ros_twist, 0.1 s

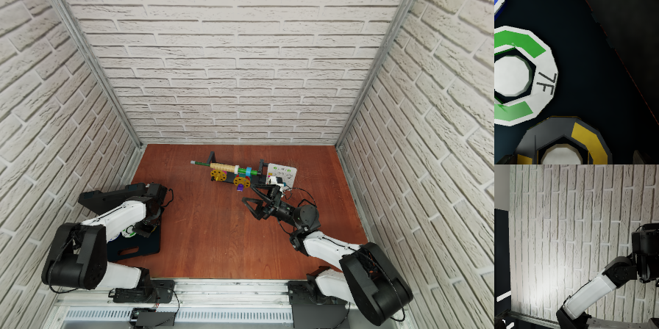R 236 -66 295, 35 89 29, 5 29 -96, 93. L 245 358 50, 17 45 -88, 96 -28 4, 76. Camera -112 -58 881, 63 0 -78, 1 -100 0

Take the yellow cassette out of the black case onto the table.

right_twist: {linear: {x: 0.000, y: 0.000, z: 0.000}, angular: {x: 0.00, y: 0.00, z: 0.00}}
right_gripper: {position: 0.093}
left_twist: {linear: {x: -0.010, y: -0.001, z: -0.008}, angular: {x: 0.01, y: 0.05, z: 0.02}}
left_gripper: {position: 0.077}
